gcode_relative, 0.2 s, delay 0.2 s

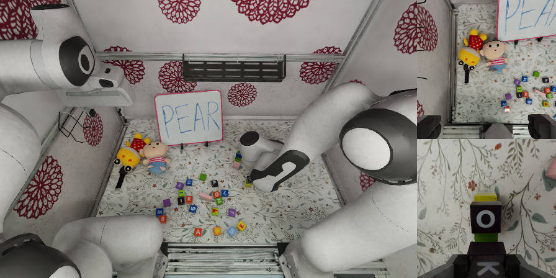R 318 -169 87, 0 -30 -95, 100 -3 1, 30. L 331 374 466, 0 0 -100, 1 -100 0, 78. Camera -125 62 888, 64 -1 -77, 0 -100 0

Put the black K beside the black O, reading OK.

T1 G91 G1 X-0.2 Y-0.4 Z-0.3 A0.0 B0.0 C0.0 S19.0
